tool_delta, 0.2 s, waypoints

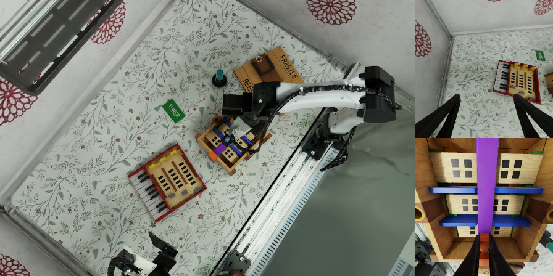R 124 890 213, -6 100 -5, -70 -1 71, 13. L -173 757 -151, -57 64 51, 67 1 75, 89. Camera 985, 0 98 19, 100 0 0

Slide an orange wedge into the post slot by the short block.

R497500500501500500487 L500500500500500500501
